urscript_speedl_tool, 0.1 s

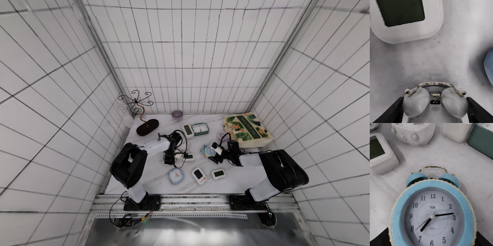R 204 775 359, -67 62 40, 51 0 86, 80. L -95 765 312, 0 100 0, -7 0 -100, 76. Camera 800, 0 76 65, 100 0 0

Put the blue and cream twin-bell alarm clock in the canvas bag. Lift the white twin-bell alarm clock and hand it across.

speedl(in_tool([0.000, 0.000, 0.000, 0.00, 0.00, 0.00]), a=5) # right
rq_move(148) # right
speedl(in_tool([-0.003, 0.001, 0.000, -0.03, -0.01, -0.03]), a=5) # left
rq_move(160) # left
